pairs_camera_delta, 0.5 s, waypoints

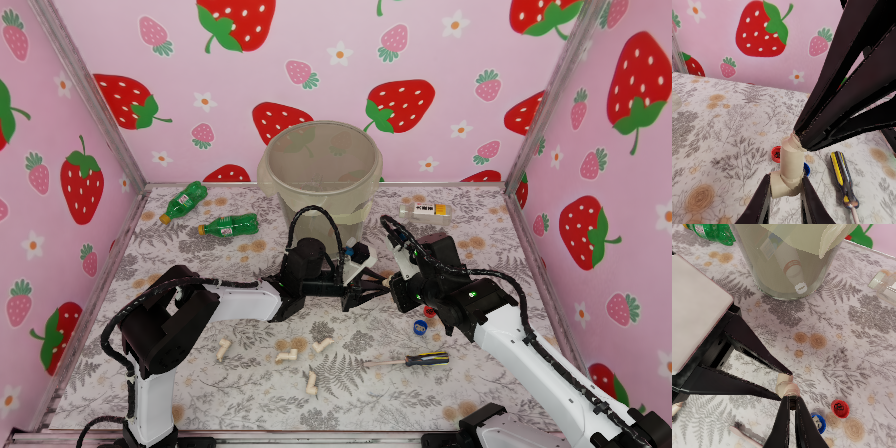R 126 115 798, -32 0 95, 88 -36 30, 7. L 99 133 839, 98 7 20, 10 69 -72, 22. Camera 875, -1 -64 -76

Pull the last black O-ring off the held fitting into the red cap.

R: position x=+15 y=+2 z=-41 rotation rx=-7.0 ry=+0.0 rz=+19.9 grip=-5 | L: position x=+2 y=+2 z=-2 rotation rx=+0.1 ry=-0.4 rz=+0.4 grip=-10
